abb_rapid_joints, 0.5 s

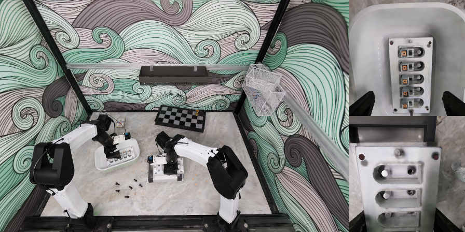R joints 44 105 75 -52 -3 -48, 256 -44 73, 6 14 -99, 100 3 7, 80. L joints -2 103 74 -56 13 66, 346 249 86, 9 -24 -97, -93 -36 0, 91. Camera -123 -65 854, 69 -1 -72, 0 -100 1
T_ROB_R: MoveAbsJ [43.7,105.3,74.9,-51.8,-3.4,-47.7], vmax, fine, tool0;
T_ROB_R: g_MoveTo 80.3;
T_ROB_L: MoveAbsJ [-2.0,102.8,74.4,-55.5,13.3,65.6], vmax, fine, tool0;
T_ROB_L: g_MoveTo 90.8;

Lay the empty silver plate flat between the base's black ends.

T_ROB_R: MoveAbsJ [44.3,104.4,75.9,-51.7,-5.6,-48.5], vmax, fine, tool0;
T_ROB_R: g_MoveTo 60.1;
